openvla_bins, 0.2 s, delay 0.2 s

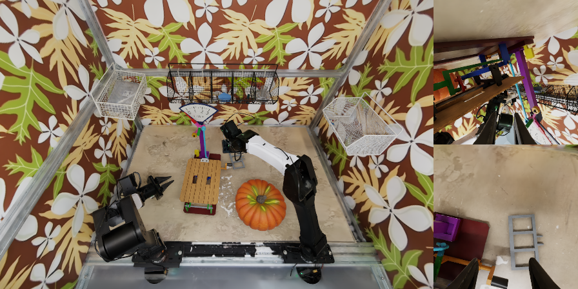R 73 15 940, -9 11 99, 99 -9 10, 56. L -220 167 853, 71 -32 63, -58 -77 26, 19. Camera 881, 0 -63 -78

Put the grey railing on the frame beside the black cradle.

131 131 137 128 128 128 153 128 128 128 128 128 128 55
